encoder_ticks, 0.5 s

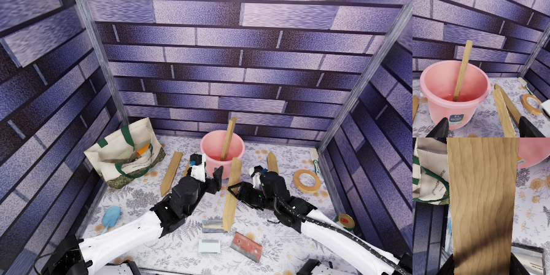R joints 36 65 46 -15 -13 58, 267 -64 203, 53 66 -53, 1 -63 -77, 48. L joints -51 72 48 17 -21 -18, 313 23 296, 87 -48 -10, -44 -86 27, 70. Camera -115 51 885, 70 -1 -71, -1 -100 1
2459,2785,2572,1882,1897,2702,48,1471,2864,2593,2245,1807,1838,70

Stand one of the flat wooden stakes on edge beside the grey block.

2524,2784,2558,1994,1943,2755,29,1288,2689,2478,2144,1576,1711,70
